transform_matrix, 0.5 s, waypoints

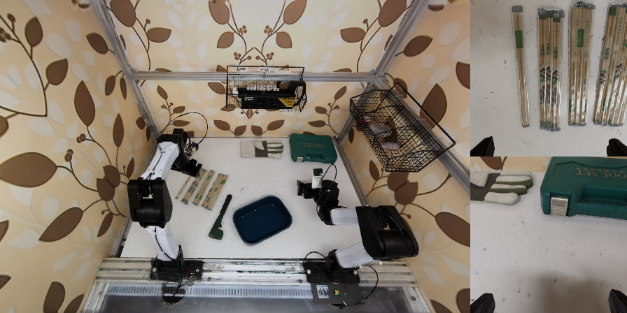R 374 -280 72, 90 8 -43, 9 -100 0, 90. L 378 294 143, 14 -5 -99, -35 -94 0, 90. Camera -135 67 883, 64 1 -77, 1 -100 -1
right matrix: 0.430 0.087 0.899 0.374 0.039 -0.996 0.077 -0.280 0.902 0.002 -0.432 0.072; gripper: 0.090
left matrix: 0.927 -0.349 0.140 0.378 -0.344 -0.937 -0.054 0.294 0.150 0.001 -0.989 0.143; gripper: 0.090

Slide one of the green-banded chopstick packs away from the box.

right matrix: 0.429 0.087 0.899 0.374 0.039 -0.996 0.077 -0.280 0.902 0.002 -0.431 0.072
left matrix: 0.923 -0.342 0.178 0.375 -0.335 -0.940 -0.068 0.286 0.191 0.004 -0.982 0.158
